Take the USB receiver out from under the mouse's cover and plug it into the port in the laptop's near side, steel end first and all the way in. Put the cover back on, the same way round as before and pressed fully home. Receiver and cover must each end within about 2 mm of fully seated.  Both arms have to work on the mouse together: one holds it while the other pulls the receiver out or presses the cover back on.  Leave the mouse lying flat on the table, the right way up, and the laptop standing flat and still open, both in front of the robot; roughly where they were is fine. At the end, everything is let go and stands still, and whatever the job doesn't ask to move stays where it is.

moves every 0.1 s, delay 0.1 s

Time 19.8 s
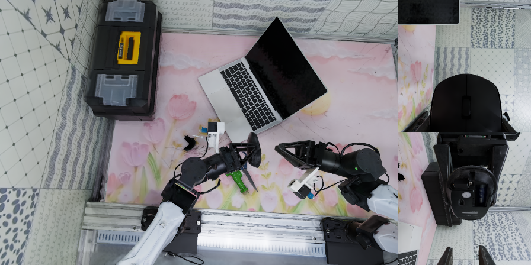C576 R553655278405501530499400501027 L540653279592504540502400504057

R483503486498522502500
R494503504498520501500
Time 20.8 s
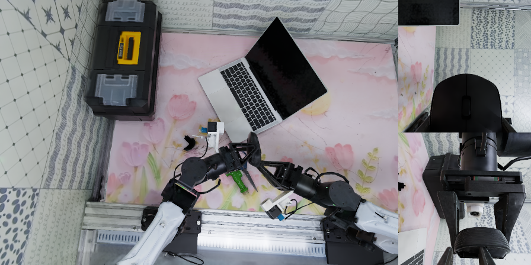C576 R542657270411503546498400502027 L540653280591504540502400504057

R500495502500501503500
R500495502500501503500
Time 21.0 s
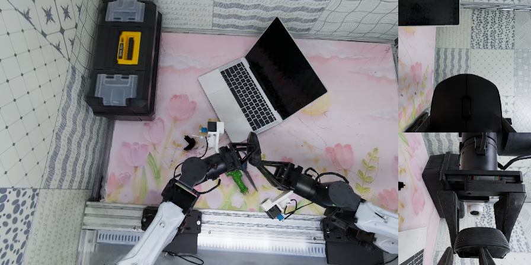C576 R542657270412503547498400502027 L540653280591504540502400504057

R500495502500501503500
R500495502
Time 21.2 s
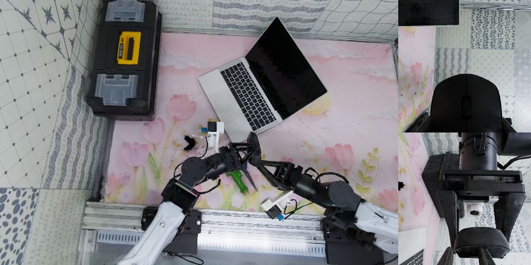C576 R542657271412503547498400503027 L540653280591504540502400504057

R500496501
R500497501
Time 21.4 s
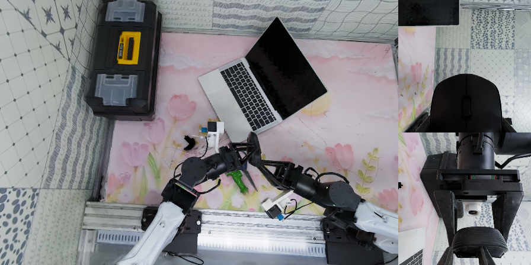C576 R541656271412502547500400502027 L540653280591504540502400503057

hold
hold
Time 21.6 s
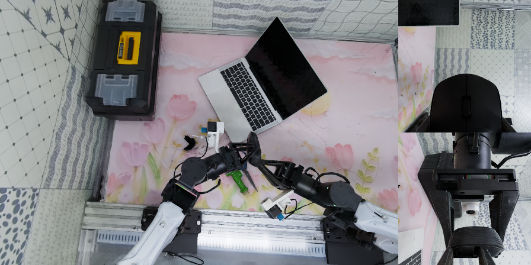C576 R541656271412500548501400502027 L540653280591504540502400503057

hold
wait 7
R500502500500500499480
